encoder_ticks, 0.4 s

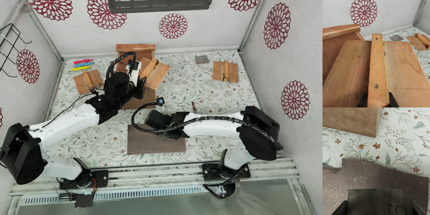R joints 63 85 50 -31 29 45, 217 -47 94, 62 12 -78, 21 -98 1, 63. L joints -43 79 53 4 -14 -6, 339 34 249, 82 -46 -34, -49 -87 0, 19. Camera -186 -29 861, 53 -2 -85, -6 -100 -2
2770,3019,2616,1700,2373,2560,63,1556,2942,2655,2092,1890,1980,19

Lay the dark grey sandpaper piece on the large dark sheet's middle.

2795,3126,2629,1804,2385,2582,57,1555,2944,2648,2048,1907,1985,0
